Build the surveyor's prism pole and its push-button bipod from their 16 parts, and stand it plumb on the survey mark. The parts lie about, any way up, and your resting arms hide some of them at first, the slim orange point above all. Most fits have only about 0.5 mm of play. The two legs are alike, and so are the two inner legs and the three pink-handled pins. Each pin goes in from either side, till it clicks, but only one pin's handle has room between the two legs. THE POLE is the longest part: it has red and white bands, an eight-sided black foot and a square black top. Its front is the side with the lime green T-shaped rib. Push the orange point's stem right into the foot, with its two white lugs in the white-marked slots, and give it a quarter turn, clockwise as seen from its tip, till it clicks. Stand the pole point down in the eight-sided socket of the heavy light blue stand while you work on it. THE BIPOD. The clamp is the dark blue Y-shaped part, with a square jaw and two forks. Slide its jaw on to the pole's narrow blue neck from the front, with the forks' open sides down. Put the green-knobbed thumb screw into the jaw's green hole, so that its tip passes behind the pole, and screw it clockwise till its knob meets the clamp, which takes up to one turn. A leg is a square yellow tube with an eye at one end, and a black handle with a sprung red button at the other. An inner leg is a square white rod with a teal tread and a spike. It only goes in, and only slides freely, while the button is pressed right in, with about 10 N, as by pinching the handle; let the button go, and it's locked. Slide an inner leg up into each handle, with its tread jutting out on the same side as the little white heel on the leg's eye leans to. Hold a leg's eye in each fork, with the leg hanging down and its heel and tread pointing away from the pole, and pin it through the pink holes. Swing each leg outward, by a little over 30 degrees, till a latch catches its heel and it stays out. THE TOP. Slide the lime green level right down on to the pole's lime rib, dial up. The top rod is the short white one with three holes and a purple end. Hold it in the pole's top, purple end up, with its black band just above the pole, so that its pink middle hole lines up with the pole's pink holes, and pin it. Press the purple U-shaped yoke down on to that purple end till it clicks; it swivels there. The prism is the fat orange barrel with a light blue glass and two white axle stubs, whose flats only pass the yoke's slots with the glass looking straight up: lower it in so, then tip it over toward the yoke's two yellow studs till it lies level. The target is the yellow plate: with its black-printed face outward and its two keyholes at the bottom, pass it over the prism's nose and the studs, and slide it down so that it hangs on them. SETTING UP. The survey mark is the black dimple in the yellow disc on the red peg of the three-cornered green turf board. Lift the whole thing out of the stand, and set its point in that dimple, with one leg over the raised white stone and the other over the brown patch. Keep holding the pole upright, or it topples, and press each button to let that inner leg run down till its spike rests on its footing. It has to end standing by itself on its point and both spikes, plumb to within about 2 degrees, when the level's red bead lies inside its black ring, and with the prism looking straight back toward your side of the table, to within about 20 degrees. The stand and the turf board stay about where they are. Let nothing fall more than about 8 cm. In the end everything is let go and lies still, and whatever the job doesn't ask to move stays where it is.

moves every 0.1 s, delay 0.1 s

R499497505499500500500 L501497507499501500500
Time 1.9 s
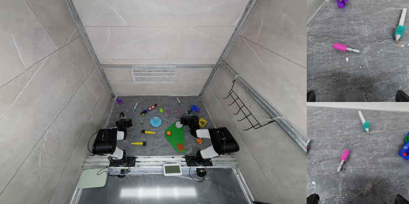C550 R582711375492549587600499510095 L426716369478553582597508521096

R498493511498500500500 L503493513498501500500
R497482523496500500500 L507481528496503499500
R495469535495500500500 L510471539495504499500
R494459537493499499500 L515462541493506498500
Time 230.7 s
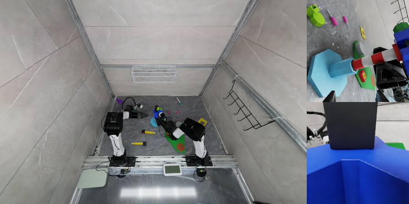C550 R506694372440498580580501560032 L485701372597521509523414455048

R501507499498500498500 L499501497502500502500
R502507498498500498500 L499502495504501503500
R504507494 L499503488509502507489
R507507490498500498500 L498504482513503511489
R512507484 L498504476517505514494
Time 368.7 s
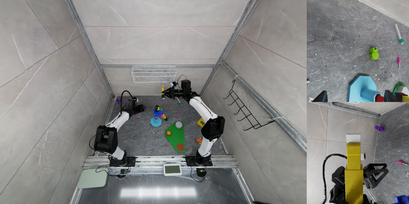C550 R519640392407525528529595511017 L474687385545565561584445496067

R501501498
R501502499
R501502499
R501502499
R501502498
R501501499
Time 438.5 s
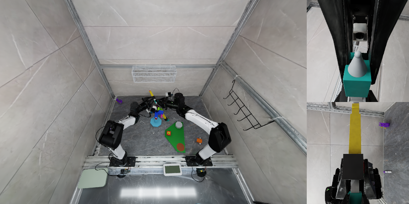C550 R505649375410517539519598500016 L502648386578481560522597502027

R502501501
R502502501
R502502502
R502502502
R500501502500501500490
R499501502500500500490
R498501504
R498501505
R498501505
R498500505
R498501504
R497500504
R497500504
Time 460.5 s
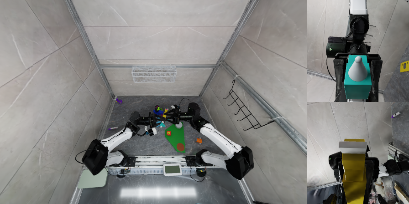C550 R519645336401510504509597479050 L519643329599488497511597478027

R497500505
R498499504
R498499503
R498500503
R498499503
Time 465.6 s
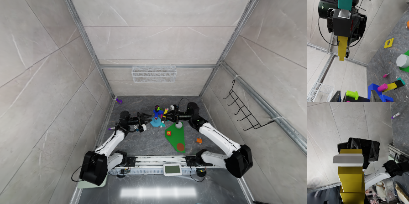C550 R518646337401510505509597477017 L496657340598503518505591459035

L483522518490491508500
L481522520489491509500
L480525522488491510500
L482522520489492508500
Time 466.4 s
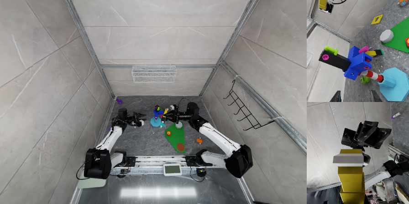C550 R518646337401510505509597477017 L484670351591524533501579439035

L479528519486494510500
L481524517488495508500
L479526517487495509500
L478527517485495509500
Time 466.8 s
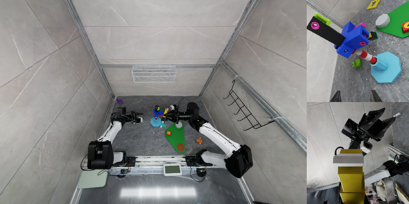C550 R518646337401510505509597477017 L477678357586537536500569428035

L481523516487496508500
L479526517485496508500
L478528516484496508500
L480524515486497507500
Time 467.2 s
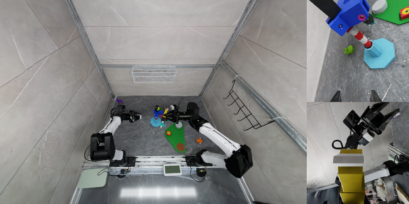C550 R518646337401510505509597477017 L471685363581547535500560420035

L479527515484497507500
L478528515482498506500
L480525514484499505500
L478528513483499505500
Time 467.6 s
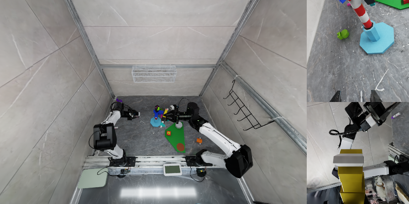C550 R518646337401510505509597477017 L465692370576558531500547412035

L478529511481499505500
L480525510483500504500
L479528510481500503500
L480527508480501502500
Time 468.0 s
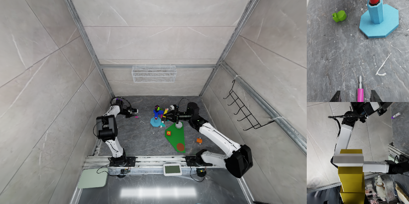C550 R518646337401510505509597477017 L457700378571566523501532405035

L481526508481501502500
L483524503482501501500
L487520498483501500500
L490516497485502499500
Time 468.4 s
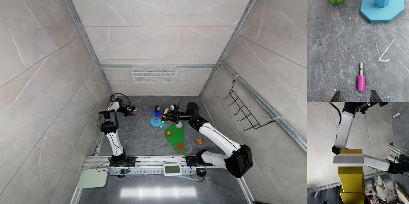C550 R518646337401510505509597477017 L450707384569571514501519402035

L492514496487502498500
L494513494488502498500
L496512492489501498500
L496511493490501498500
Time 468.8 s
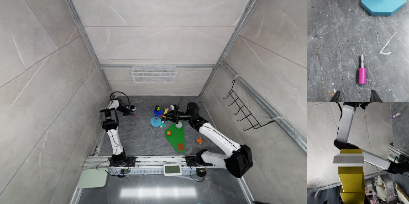C550 R518646337401510505509597477017 L448710385569572510501512401035

L496510494490501498500
L496511495490502498500
L497510494491502498500
L499509491492502497500
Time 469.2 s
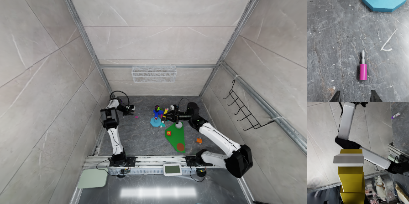C550 R518646337401510505509597477017 L446712387568573506501508400035

L500507490493501497500
L500505491494501497500
L501505492494501497500
L501505492494501497500
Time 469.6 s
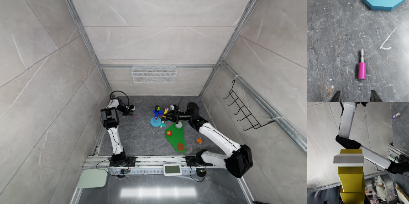C550 R518646337401510505509597477017 L446712386569573505501506400035

L501505492494501497500
L501505492495501498500
L502502494497501498500
L502499497
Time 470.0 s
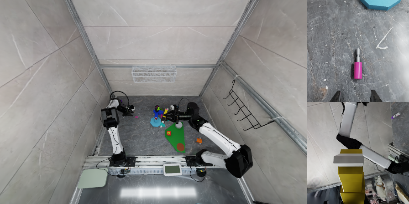C550 R518646337401510505509597477017 L446714385570572501500502400035

L502498499
L501499501
hold
hold
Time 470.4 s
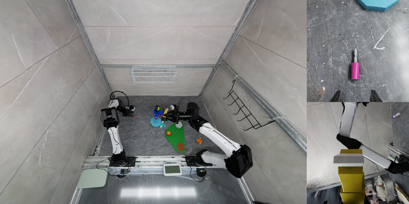C550 R518646337401510505509597477017 L446714384570572500499501400035

hold
hold
L504506501
L506513500
L510520501
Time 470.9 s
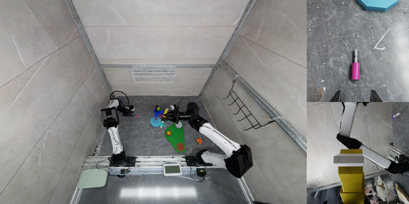C550 R518646337401510505509597477017 L446714384570571501500501400035

L511525500
L512524502
L511519503
L510515503
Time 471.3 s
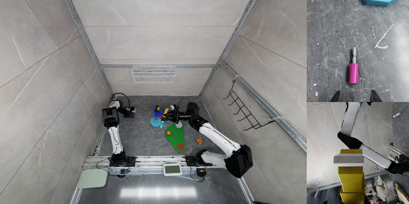C550 R518646337401510505509597477017 L448720384570571500500500400035

L509513503
L509513501
L510512501
L510512500
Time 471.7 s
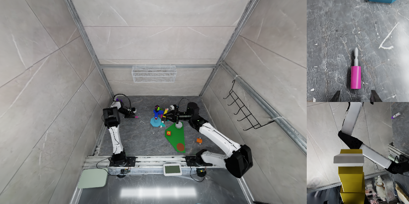C550 R518646337401510505509597477017 L449723384570571501500502400035

L509512501
L508511500
L507509500
L506507499
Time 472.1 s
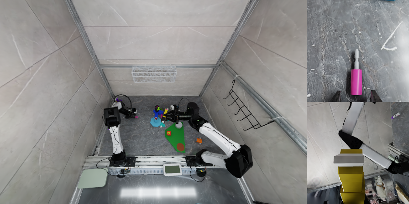C550 R518646337401510505509597477017 L450725384570571501500502400035

L506505500
L506505499
L506504499
L505504499
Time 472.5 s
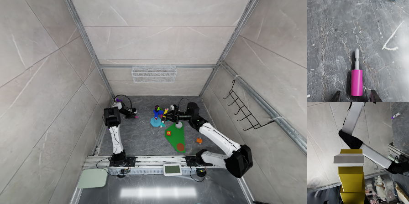C550 R518646337401510505509597477017 L450725385570571502500502400035

L504504499
L502502500
hold
hold
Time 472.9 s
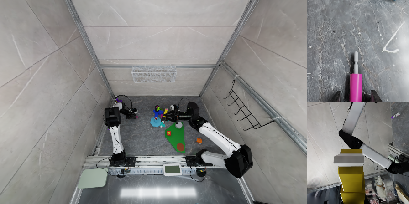C550 R518646337401510505509597477017 L452726384570571501500502400035

hold
hold
L500500499500500500465
L500500499500500500465
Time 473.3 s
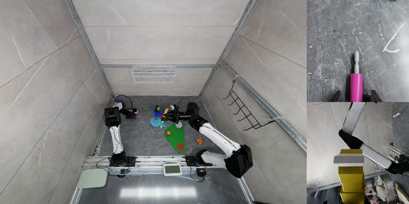C550 R518646337401510505509597477017 L452726385570571501500502400025

L500500499500500500486
L500500500500500501489
L500500500500500501489
L499500500500500501489
R498503500500502499490 L499495500
R496506500499504497490 L498489500
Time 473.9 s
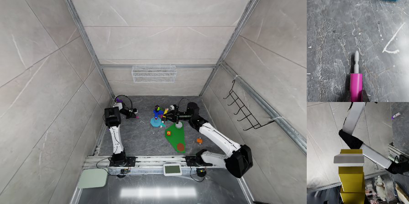C550 R518646337401510505509597477017 L452726384571571501501501400013

R492514501498509493490 L499477500
R490521502498513489490 L500465499
R489525503499516485490 L507454495501501501490
R491526505500518483490 L513444492503502501490
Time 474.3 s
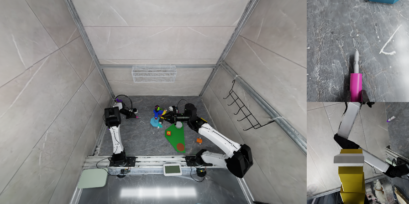C550 R514649337402517510514596475017 L452725383571570500501499400013

R496521508501516485490 L513447491503502502490
R499517509502515486490 L517451486502502502490
R499514510504514486490 L520458480500502501490
R497514508504513486490 L522461476499502501490
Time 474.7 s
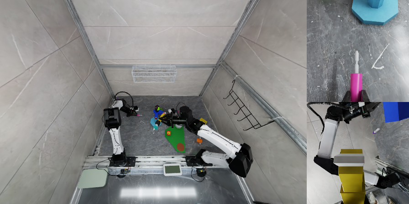C550 R511657337408533523526592472017 L458711381570571499498502400013

R496516507505512485490 L524459475500503501490
R496519509505512484490 L524457476501502501490
R497520509505512483490 L524457477502502501490
R497518509506512483490 L524458476501502501490
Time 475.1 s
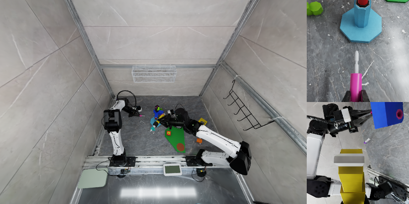C550 R508662336416544532537589473017 L467702374570571496493501400013

R498517509507511483490 L525458476
R498516509507511484490 L524460476501502501490
R498517509508510483490 L524461475
R498518509509510482490 L525461475501501501490
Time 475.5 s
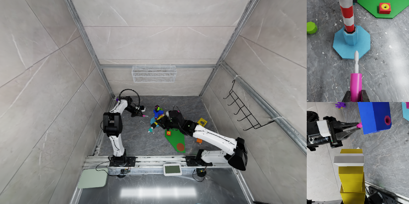C550 R505667336426554540548584475017 L476692367570571494489502401013

R500514508508509484490 L520467478
R500515509510510482490 L518473483501500501490
R499516509512510480490 L517479487
R497519509514510478490 L513485491
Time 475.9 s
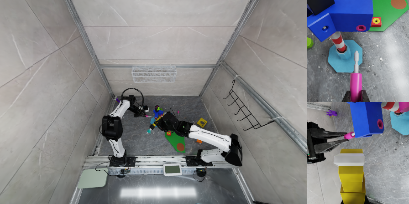C550 R502672337438562548560577478017 L484685362570571492487501401013

R499521509515510477490 L510487494
R501520510516510476490 L503488499503498500490
R502518511518509477490 L499488502505499500490
R502516511519509477490 L498488502505499500490
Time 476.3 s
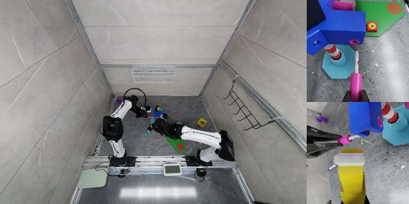C550 R498679337454566559574566484017 L487685360569571490488498401013

R503516511519508477490 L498488502505499500490
R505515512520509477490 L498488502505499500490
R509515513520509477490 L498488502506500500490
R515516515520510476490 L498489502505500500490
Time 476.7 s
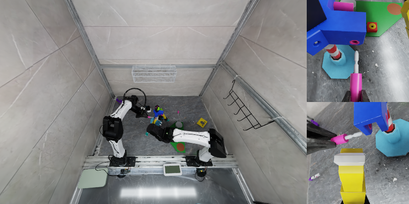C550 R496685337467564569584553491017 L487685360569571490488498401013

R518515516519510476490 L498492503504500500490
R519514517519510475490 L499497503
R520514516519510475490 L499499503
R521514515519509474490 L499499503
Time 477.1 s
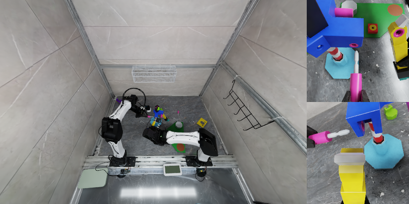C550 R497692340484558580593537492017 L487682359570571492488501401013

R522515514519509474490 L499499503
R519507511515507480490 L499499502
R518504511515506481490
R516502511514506483490
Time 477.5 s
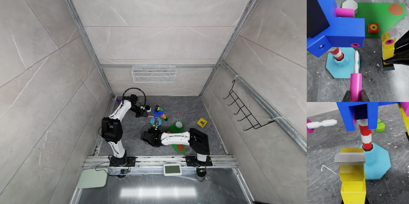C550 R500698343499549587598518491017 L487682360569572493488502401013

R515503511514505484490
R515504511511505486490
R514500512510504488490
R515499512508504490490
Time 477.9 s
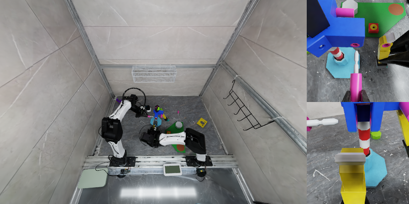C550 R501699346503542591599511492017 L486682360569572493488502401013

R516502511507504490490
R518504512506505490490
R519505513505505490490
R519506510504504490490
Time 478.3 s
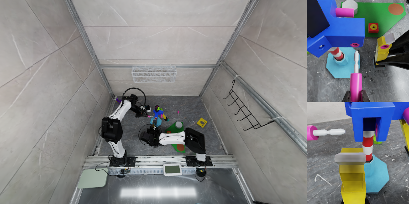C550 R500698348503539592599511492017 L486682360569572493488502401013

R518506507504504490490
R518506504504504491490
R517506504504504491490
R518506503503504491490
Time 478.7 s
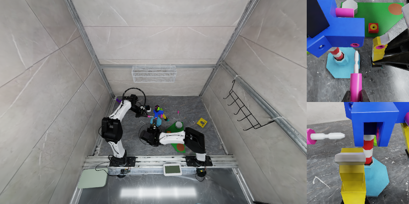C550 R500698349503539592599510493017 L486682360569572493488502401013

R518506503503504491490
R516505503503504492490
R512504502502503494490
R507502501501502496490
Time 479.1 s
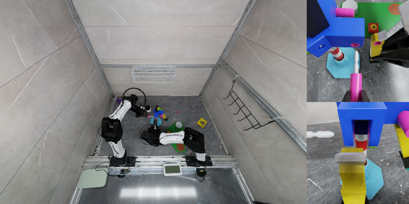C550 R503700350507536593599505490017 L486682360569572493488502401013

R504500500
hold
hold
hold
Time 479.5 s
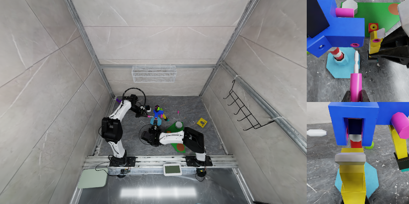C550 R505700350510535593599502489017 L486682360569572493488502401013

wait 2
R499500503501501502490
R499500506502502502490
R498500506502502502490
R497499506502501503490
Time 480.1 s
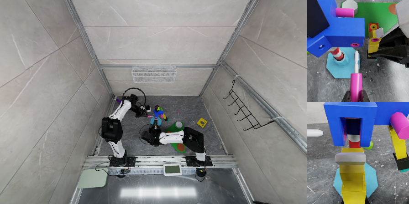C550 R506701351511535593599501488017 L486682360569572493488502401013

R496497505501500503490
R495495504501500504490
R496496503501500503490
R495496502
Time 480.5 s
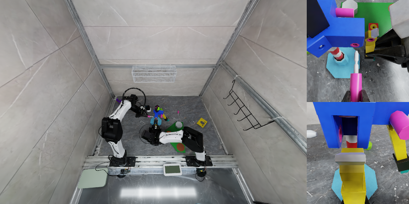C550 R506701352512535593599501487017 L486682360569572493488502401013

R495496501
R495496501
R495496501
R495497501
R496497501
R497497501
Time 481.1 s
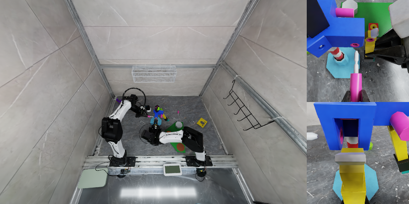C550 R505701352511534593599503487017 L486682360569572493488502401013

R497498500
R498498500
R498499500
hold
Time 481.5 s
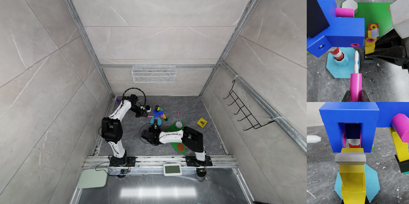C550 R505700352511534593599504487017 L486682360569572493488502401013

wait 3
R500501500
R501501500
R501501501
R501500502
R501500503
R501501504
R501501504
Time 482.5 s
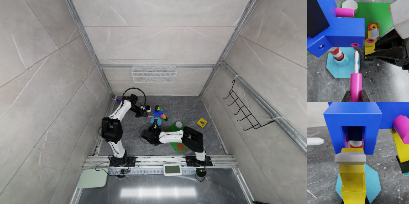C550 R505700352511534593599504487017 L486682360569572493488502401013

R501501504
R501501504
R501501504500500500490
R501501504
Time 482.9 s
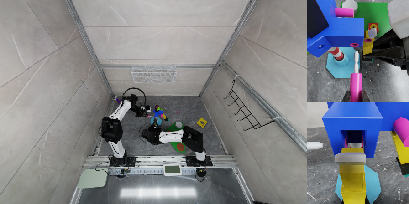C550 R505699353511534594599504487017 L486682360569572493488502401013

R501502503
R501502503
R501503502
R501503501
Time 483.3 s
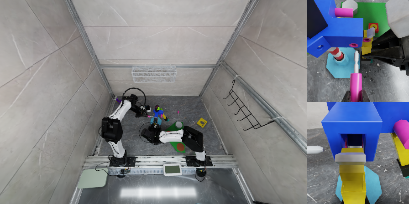C550 R505699354511533594599505487017 L486682360569572493488502401013

R501503501
R501503500
R501503500
R501503500
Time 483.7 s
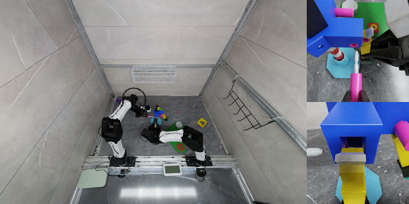C550 R505699354511533594599505487017 L486682360569572493488502401013

R501503499
R501503499
R501503499
R501503499
R501502499
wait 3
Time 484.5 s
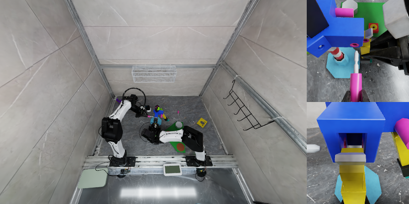C550 R505700354511534594599504487017 L486682360569572493488502401013

hold
R500500500
R500500501
R500500502
R500500503
R501500504
R501500505
R501500505
R500500505
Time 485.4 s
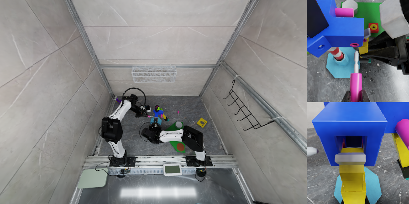C550 R505700355511534593599504487017 L486682360569572493488502401013

R500499505
R500500505
R500500505
R500500505
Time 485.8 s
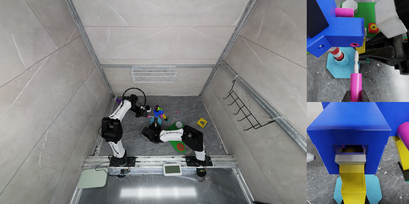C550 R505700357511534594599504487017 L486682360569572493488502401013

R500500504
R500500504
R500500502
R500501502
